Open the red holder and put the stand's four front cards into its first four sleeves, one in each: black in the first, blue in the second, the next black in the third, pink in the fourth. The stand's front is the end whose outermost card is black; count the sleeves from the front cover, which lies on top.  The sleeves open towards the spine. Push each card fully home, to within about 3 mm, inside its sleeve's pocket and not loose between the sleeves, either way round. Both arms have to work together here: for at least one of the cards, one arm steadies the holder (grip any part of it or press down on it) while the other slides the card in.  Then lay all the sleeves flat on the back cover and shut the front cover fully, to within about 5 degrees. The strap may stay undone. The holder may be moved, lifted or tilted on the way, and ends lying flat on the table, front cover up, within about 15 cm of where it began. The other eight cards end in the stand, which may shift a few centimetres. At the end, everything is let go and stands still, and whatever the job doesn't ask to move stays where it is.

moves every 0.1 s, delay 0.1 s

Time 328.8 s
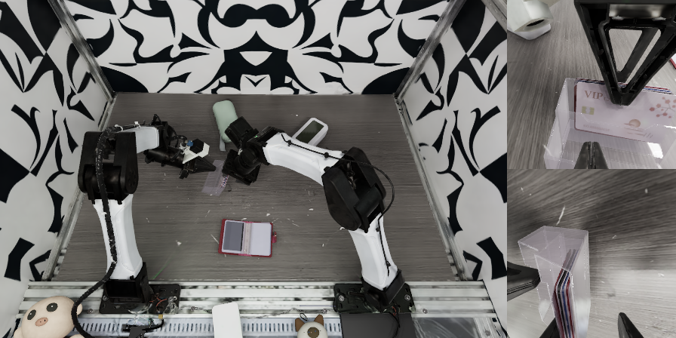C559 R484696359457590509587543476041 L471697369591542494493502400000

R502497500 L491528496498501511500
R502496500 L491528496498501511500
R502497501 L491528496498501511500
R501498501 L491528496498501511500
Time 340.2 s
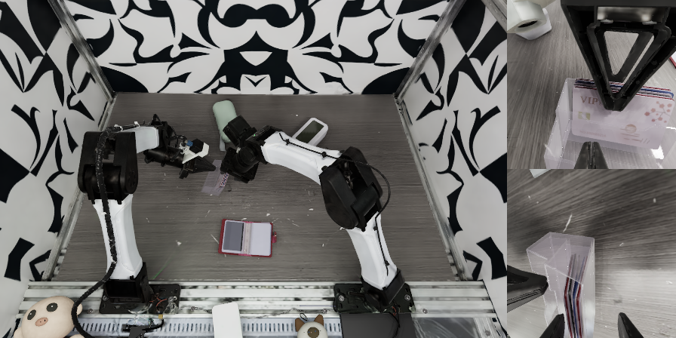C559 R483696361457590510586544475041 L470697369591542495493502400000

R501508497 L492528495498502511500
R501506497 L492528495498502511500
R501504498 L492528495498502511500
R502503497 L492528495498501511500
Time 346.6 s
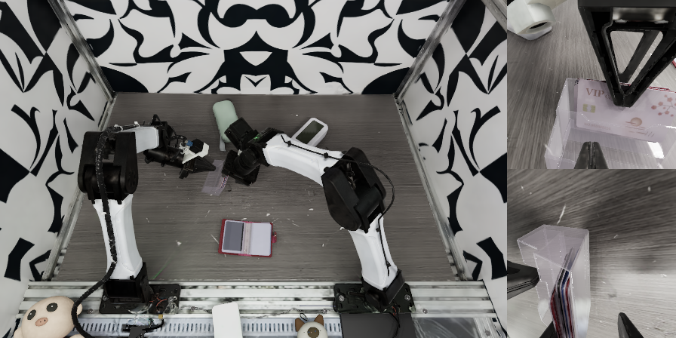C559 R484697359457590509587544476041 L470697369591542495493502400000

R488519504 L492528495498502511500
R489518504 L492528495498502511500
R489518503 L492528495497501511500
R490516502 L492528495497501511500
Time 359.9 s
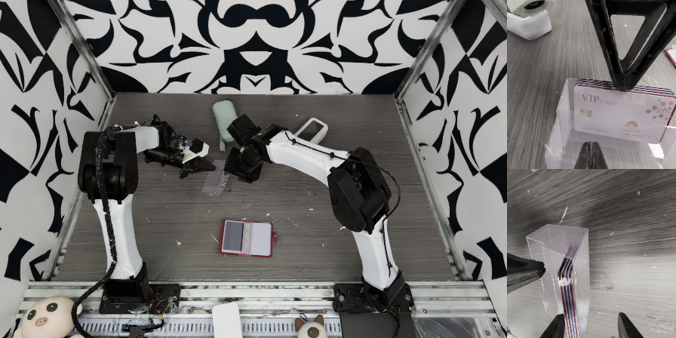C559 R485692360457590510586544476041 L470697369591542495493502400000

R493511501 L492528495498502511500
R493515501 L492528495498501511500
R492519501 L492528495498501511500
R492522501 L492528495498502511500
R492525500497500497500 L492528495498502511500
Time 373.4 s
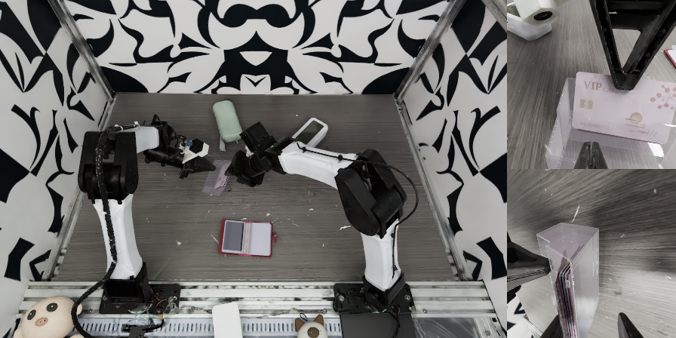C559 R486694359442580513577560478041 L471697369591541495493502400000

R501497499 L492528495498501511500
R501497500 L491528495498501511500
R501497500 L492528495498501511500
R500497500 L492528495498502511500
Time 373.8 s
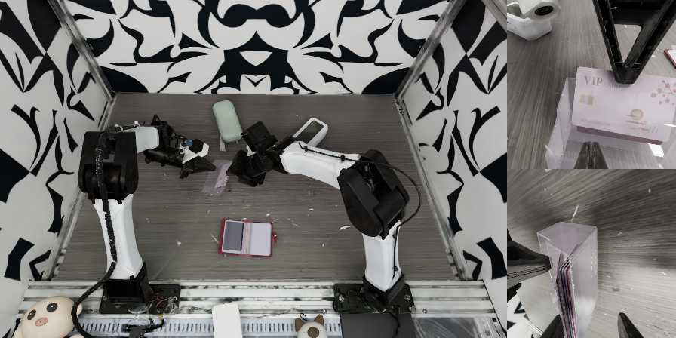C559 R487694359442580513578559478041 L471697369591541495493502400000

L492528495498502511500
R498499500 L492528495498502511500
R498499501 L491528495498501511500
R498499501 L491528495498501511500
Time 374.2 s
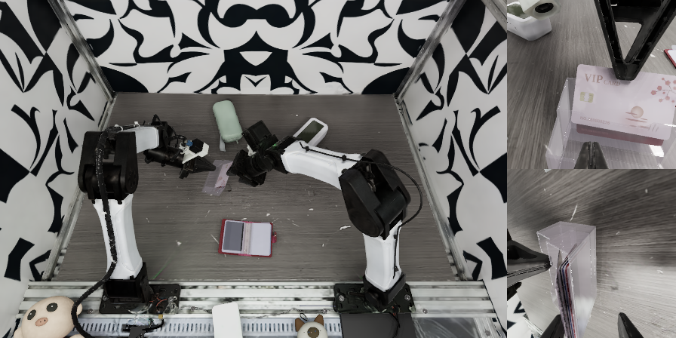C559 R487693359442581512578559478041 L471697369591541495493502400000

R497499501 L492528495497501511500
R498499501 L492528495498502511500
R498499501 L491528495498502511500
R498499501 L492528495498502511500
R498499501 L492528495497501511500
R498499501 L492528495497501511500
R498499501 L491528495497501511500
R498499501 L492528495498502511500
L492528495498502511500
R495497501500500500460 L491528495498501511500
R492494502500500500460 L491528495497501511500
R492495501499501498482 L491529494497502512500
R494499500498502496500 L491528494497502512500
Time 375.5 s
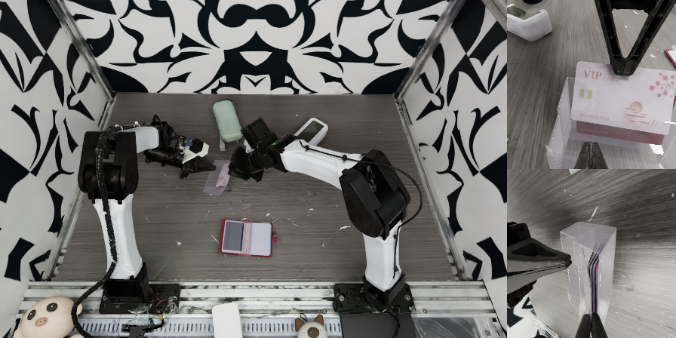C559 R485690360439578513575563481001 L471697369591541495493503400000

R492498501498502496500 L491528494497501512500
R490499502499502497500 L491528494497501512500
R489501502 L491528494497502512500
R488503501 L491528494497502512500
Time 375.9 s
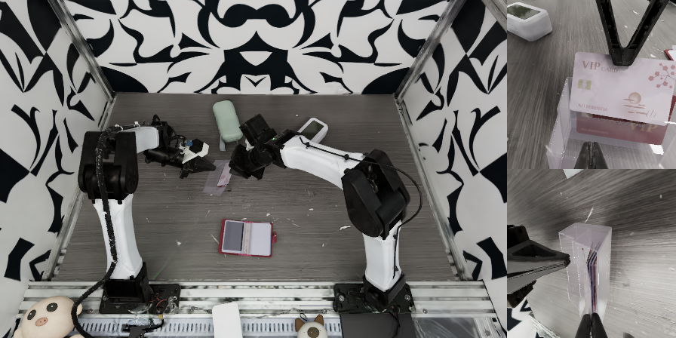C559 R486688360442580513577559478001 L471697369591541495493503400000

R488503501 L491528494497501512500
R488503501 L491528494497501512500
R488503501 L491528494497502512500
R488503501 L491528494497502512500
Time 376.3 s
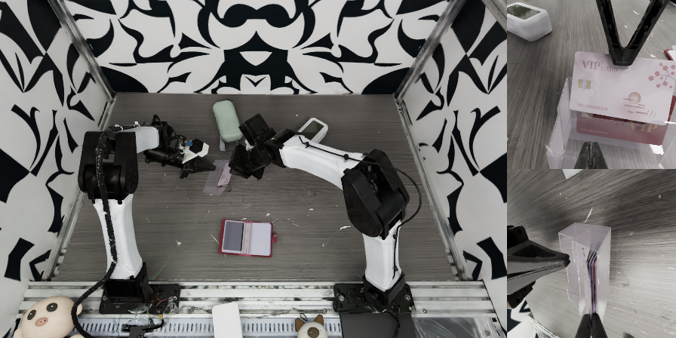C559 R485689360443581513578559478001 L471697369591541495493503400000

R490503501 L491528494497502512500
R493500501 L491528494497501512500
R496497502 L491528494497501512500
R496497503 L491528494497502512500
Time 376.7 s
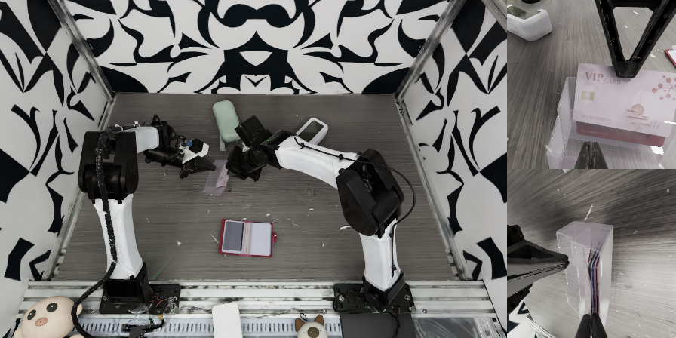C559 R484690360443581512578558477001 L471697369591541495493503400000

R496497503 L491528494497502512500
R496497503 L491528494497501512500
R497497502 L491528494497501512500
R497497502 L491528494497502512500
R497497502 L491528494497502512500
R498497502 L491528494497502512500
R498497502 L491528494497501512500
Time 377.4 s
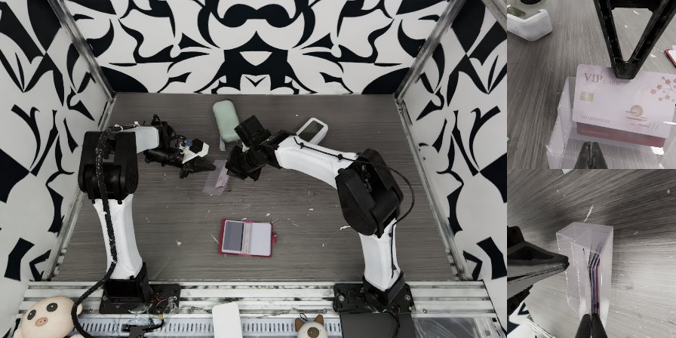C559 R483690360444582513578558477001 L471697369591541495493503400000

R498497502 L491528494497501512500
R498497502 L492528494497502512500
R498497502 L492528494497502512500
R499498501 L491528494497502512500
L492528494497502512500
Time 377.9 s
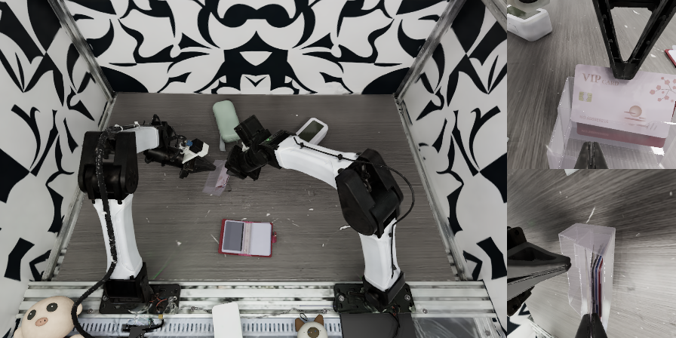C559 R483690361443581513578559478000 L471697369591541495493503400000

L492528494497502512500
L491528494497501512500
L491528494497501512500
R503496499 L492528494497502512500
R505493498 L492528494497502512500
R508488497 L492520488497501512500
R512484496 L493512482497501512500
R515477496 L495504481497501512500
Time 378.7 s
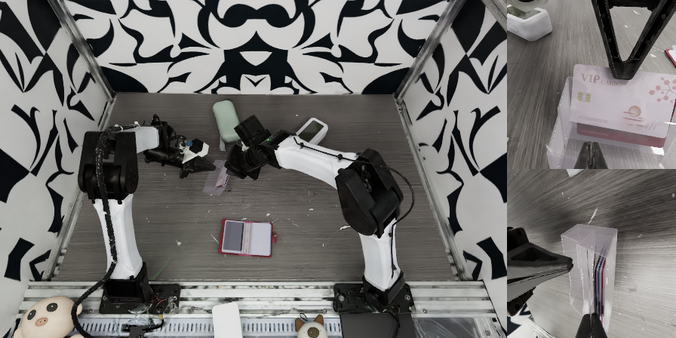C559 R483690361443581514578559478000 L470697369591541495493503400000

R518470494 L497495483496501511500
R519461492 L496484490497501509500
R520456493 L496473492497500507500
R517466493 L497473494498500505500
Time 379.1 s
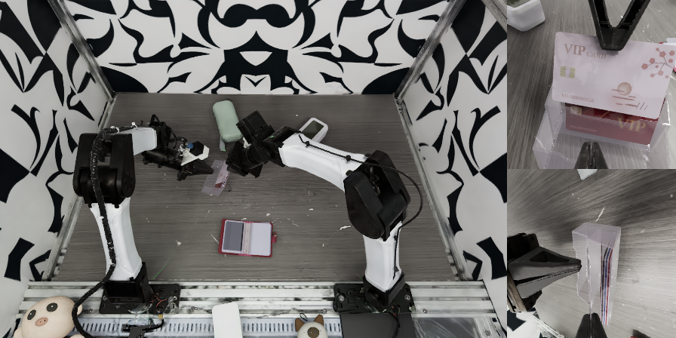C559 R484681361441579516576561478000 L469696365587549493493499400000

R516480492497498498500 L499474498
R516494489496498497500 L500481499
R515499489495498496500 L501486499
R514498491496499497500 L501487499
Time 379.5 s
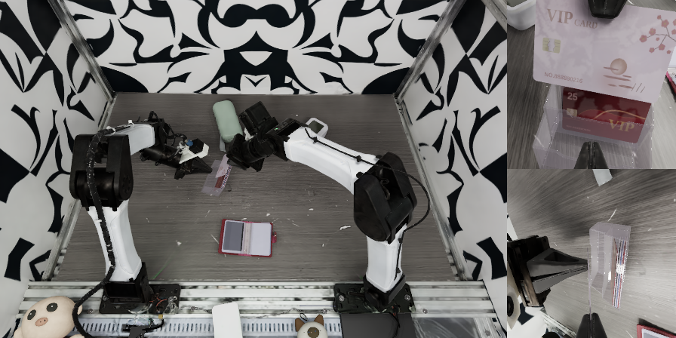C559 R485677361441579516576562479000 L468693365586551493493498400000

R513498492497499497500 L501486500
R511496494498499498500 L501487501
R508496494 L501490501
R505498495 L501495500
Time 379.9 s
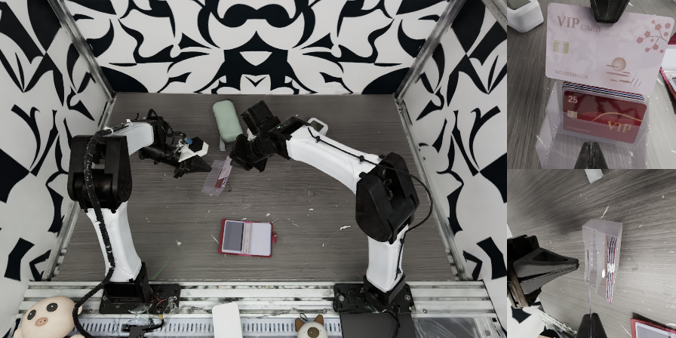C559 R487676360442580514577560478000 L468690365586551494493499400000

R502502497
R501505498
R501505499
R500505499
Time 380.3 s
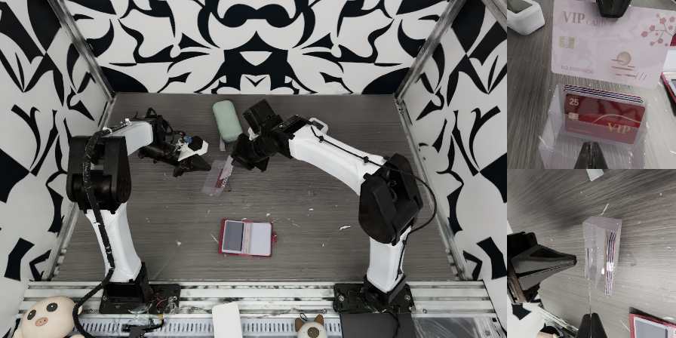C559 R488675359442580514577560479000 L468690365586551494493499400000

R500504500
R500503500
R499502501
R499502501
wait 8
R504499492500497505500 L503487496500499498540
R508496484500493511500 L505473491500499497540
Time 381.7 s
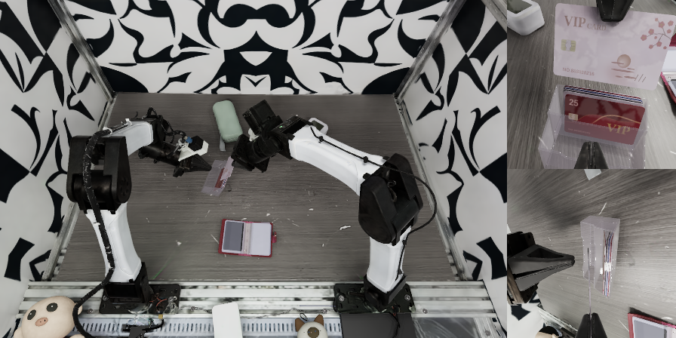C559 R488676359441580513577560479000 L468689365586551494493499400014

R509494483500492511500 L505470490501498497540
R507481483503490516500 L509466480500497495540
R502474484507488521500 L512469472498495492540
R501477484506490518500 L512478476497496492525
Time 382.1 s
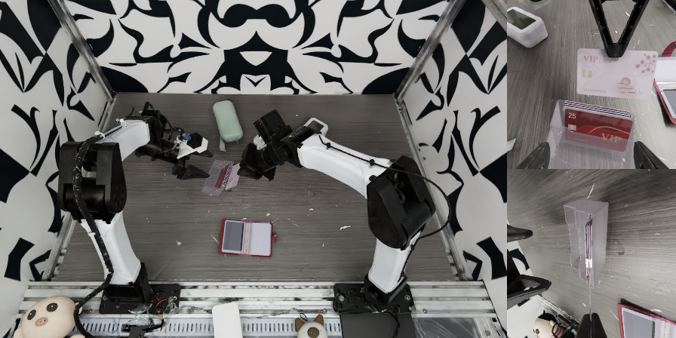C559 R493679352433574506572566481000 L470680360586550496495501400082

R502480484505489519500 L515484476498494490509
R501480483506488520500 L517490474499492488500
R503482484505489517500 L515495475499493489500
R503481484505489518500 L516491480502493488500
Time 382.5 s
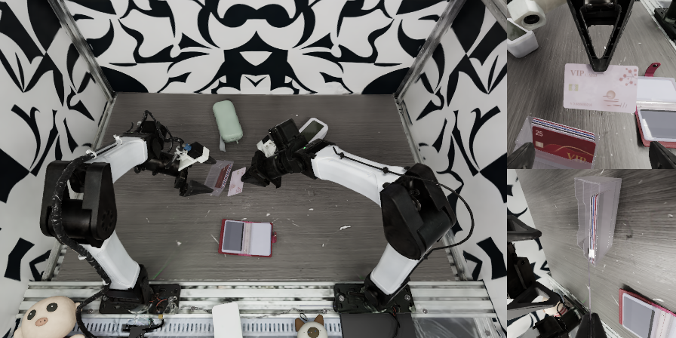C559 R495679347424565501565575486000 L474678350589546499500498400090

R501478485506489518500 L515489487504493488500
R503481483506489518500 L515492483503493488500
R501481487506491514500 L512490490503495490500
R500482488506492513500 L510488496504496491500
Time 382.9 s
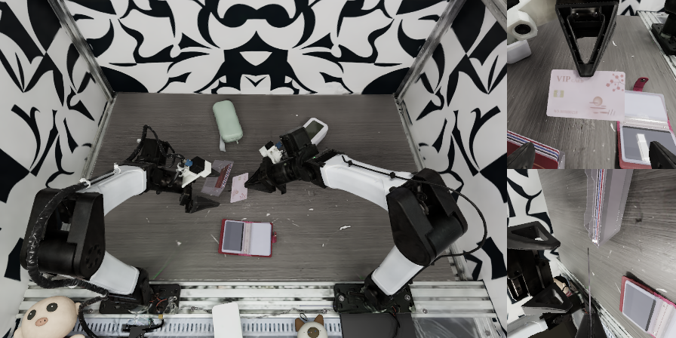C559 R497678343416555496555583491000 L478678341592539505507496400090

R501483489505493512500 L508488497504497493500
R503486488505493512500 L508490493503498494500
R503487490504494510500 L507491493503499494500
R502487491504494509500 L506493495503499495500
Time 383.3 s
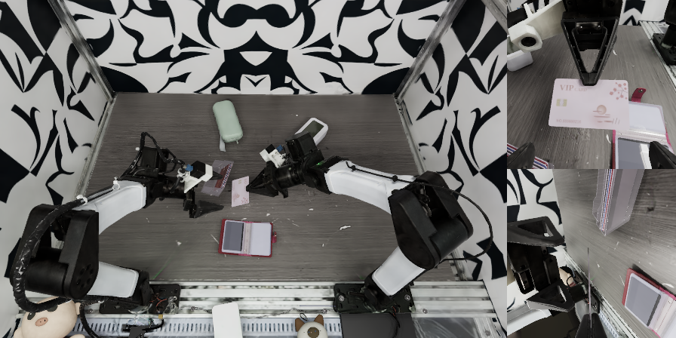C559 R498678340412548492548587495000 L480677338594534509510497401090

R502486491505495509500 L505494495502499495500
R503486490505495509500 L505494494502499496500
R503487490504495509500 L505494494503499496500
R502487494504496507500 L503495496503499497500
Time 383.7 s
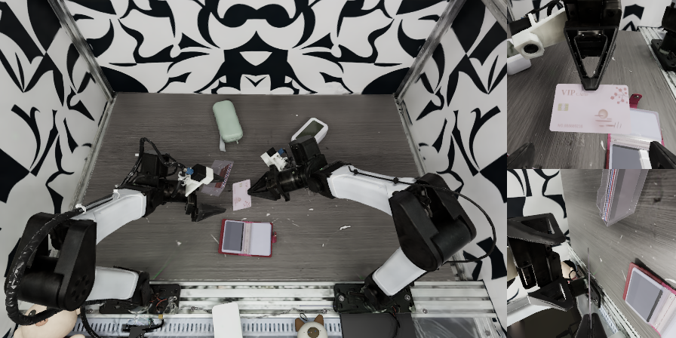C559 R499678337410543490543590497000 L482676336594532510511497401090

R500487496504497506500 L501496500503499498500
R500488497504497504500 L500497502503499498500
R500489497503498504500 L500498502503499499500
R500489497503498503500 L500499501503500499500
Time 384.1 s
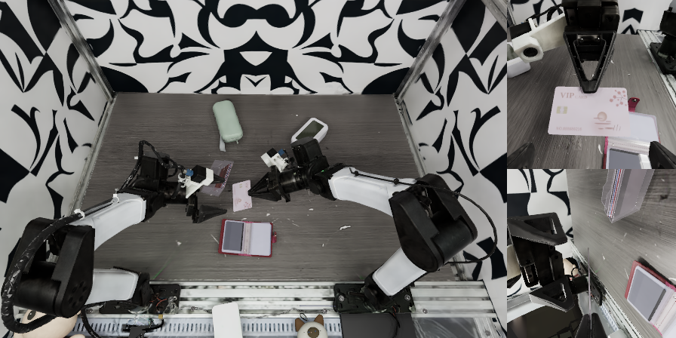C559 R499677336409541489541591498000 L482675335595530511512497401090

R500489498503498503500 L500499501503500499500
R501491498502498503500
R501495499
hold
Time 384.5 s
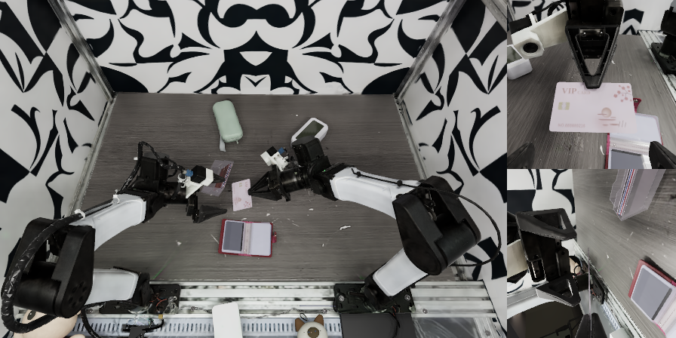C559 R500675336408538488538592501000 L482675335595529511512499401090

hold
hold
hold
hold
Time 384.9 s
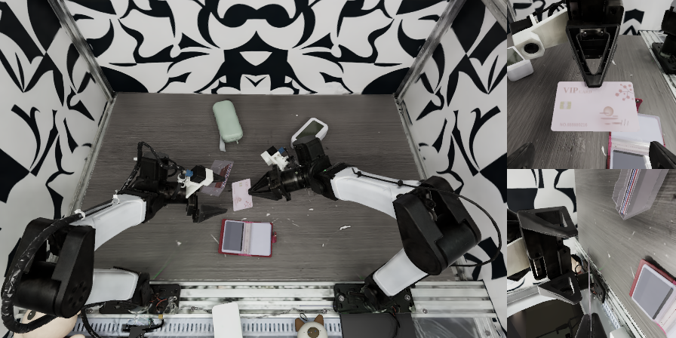C559 R500674336408538488538593501000 L482675335595529512512499401090

L505501499
L509501499500502500500
L510501499
L509502502
L509504504
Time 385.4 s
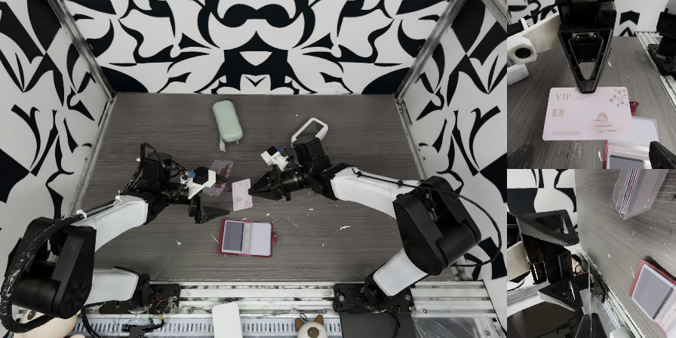C559 R500674336408538488538593501000 L485674334596528509509500400090

L508506505
L508508505
L508508505
L507508505
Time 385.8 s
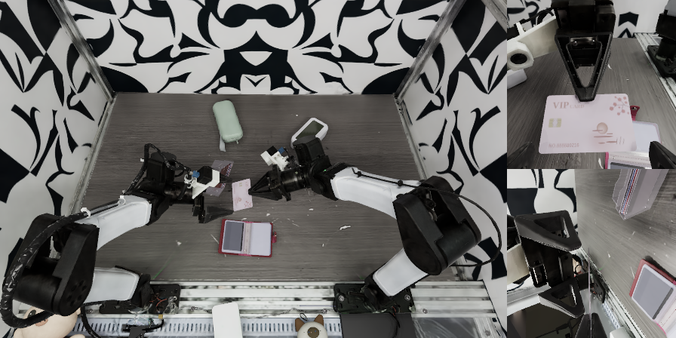C559 R500674336408538488538593501000 L487674334596528508509500400090

L505507505
L502506505
L501506504
L501506503
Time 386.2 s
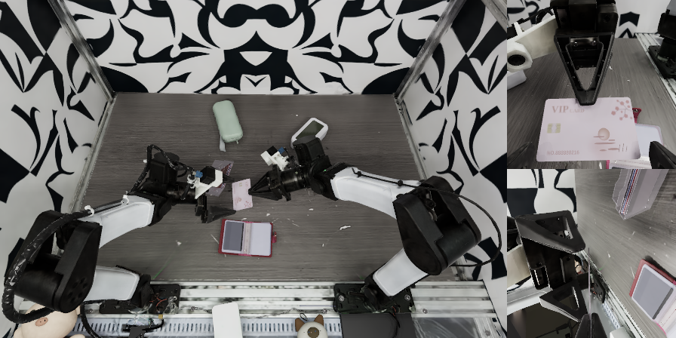C559 R500674336408538488538593501000 L488674335596527509509500400090

L501506503
L500505502
L500504502
hold
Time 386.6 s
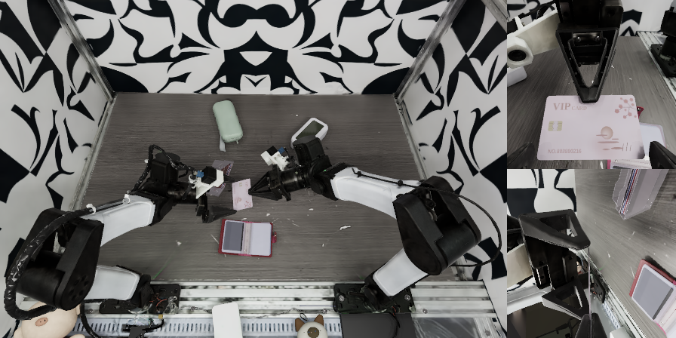C559 R500674336408538488538593501000 L489676335595529510510500401090

hold
hold
hold
hold
L500499500500500500489
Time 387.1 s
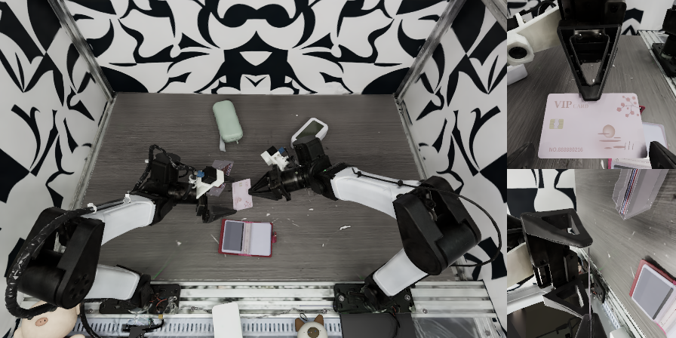C559 R500674336408538488538593501000 L488676335595529510511499401090

L500499500500500500489
L500499500500500500494
hold
hold
